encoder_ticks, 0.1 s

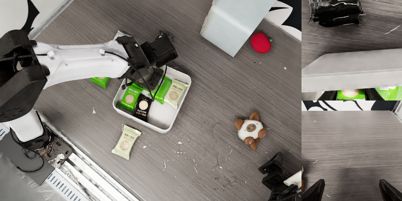R joints 1 92 21 42 4 1, 378 -308 52, 87 -5 -49, -5 -100 2, 85. L joints -24 106 66 -39 -6 -32, 341 175 20, 20 3 -98, 16 -99 1, 38. Camera 145 5 763, 19 15 -97, 62 -79 0
2065,3099,2286,2531,2094,2057,85,1779,3253,2799,1603,1982,1681,38

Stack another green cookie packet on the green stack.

2065,3099,2286,2531,2094,2057,85,1778,3235,2817,1562,1978,1679,37
